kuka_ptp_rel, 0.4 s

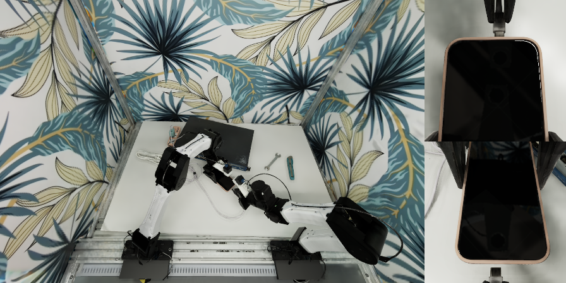R joints 43 77 17 23 -2 -3, 237 -73 62, 55 58 -60, 72 -69 0, 9. L joints -31 137 115 -77 34 105, 317 2 62, -42 -41 -81, -71 70 2, 74. Camera -110 59 875, 63 -2 -78, 0 -100 2

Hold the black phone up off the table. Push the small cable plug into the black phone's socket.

R: PTP_REL {A1 -0.01, A2 0.18, A3 0.12, A4 0.04, A5 0.00, A6 0.03}
R: GRIP(0.0)
L: PTP_REL {A1 0.12, A2 0.13, A3 0.25, A4 -0.09, A5 -0.27, A6 0.11}
L: GRIP(33.0)
